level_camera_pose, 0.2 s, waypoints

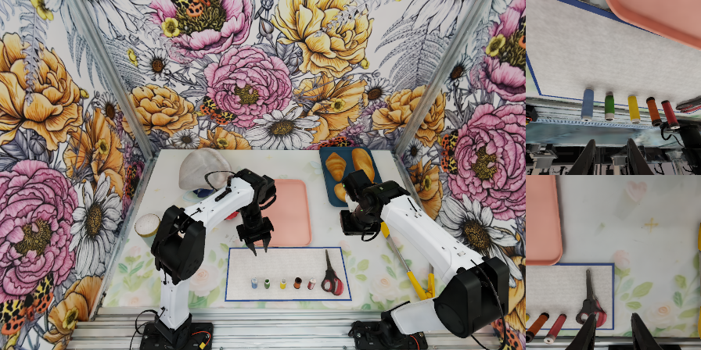R 270 736 393, 0 99 17, 100 0 0, 33. L -15 765 344, 17 89 -43, 95 -4 31, 30. Camera 886, -1 76 65, 100 1 0
R568684348500599517600500500033 L496691336517589457595496531030

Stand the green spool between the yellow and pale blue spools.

R568684348500599517600500500034 L485688339507597475598498520030
